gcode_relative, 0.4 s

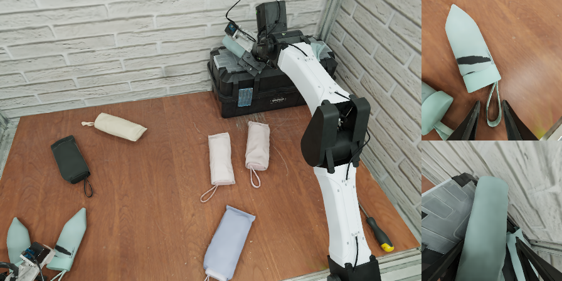R 655 -289 224, 80 -8 -59, 41 -65 64, 83. L 157 335 22, 40 -34 -85, -64 -77 1, 39. Camera -41 -1 701, 61 -13 -78, -21 -98 0

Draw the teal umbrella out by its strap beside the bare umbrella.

T1 G91 G1 X-0.5 Y0.2 Z0.6 A-0.1 B0.1 C0.1 S84.4
T2 G91 G1 X-0.4 Y0.1 Z0.6 A0.2 B-0.1 C0.0 S40.5
